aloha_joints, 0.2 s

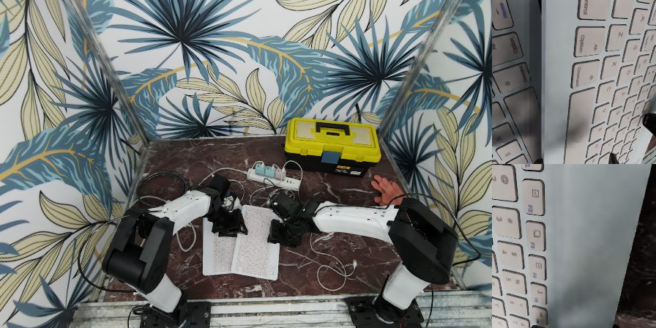R joints 50 100 58 -30 -11 59, 207 -7 36, 4 35 -93, -12 -93 -36, 41. L joints -23 93 53 -42 30 -21, 234 113 56, -11 -50 -86, -6 -86 51, 41. Camera -91 76 832, 63 1 -78, -2 -100 -3
[-0.397, 1.620, 0.930, -0.735, 0.527, -0.360, 0.44, 0.877, 1.737, 1.009, -0.520, -0.184, 1.026, 0.44]

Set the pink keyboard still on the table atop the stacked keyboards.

[-0.268, 1.532, 0.893, -0.790, 0.571, -0.244, 0.43, 0.931, 1.829, 1.177, -0.473, -0.209, 1.036, 0.44]
